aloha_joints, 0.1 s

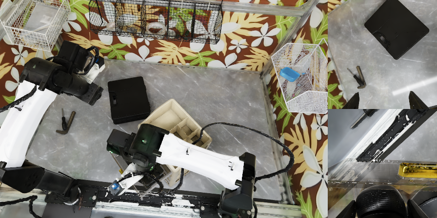R joints 76 101 104 -90 -6 -61, 62 15 211, -9 8 -99, 70 72 -1, 63. L joints -17 85 105 -84 -7 10, 306 230 305, 45 -2 -89, -39 -90 -18, 66. Camera -91 -46 887, 52 2 -86, 9 -100 3
[-0.304, 1.480, 1.838, -1.461, -0.114, 0.179, 0.69, 1.320, 1.766, 1.823, -1.572, -0.098, -1.057, 0.66]

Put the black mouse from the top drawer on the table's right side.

[-0.304, 1.480, 1.838, -1.461, -0.114, 0.179, 0.70, 1.373, 1.723, 1.910, -1.583, -0.051, -0.995, 0.23]
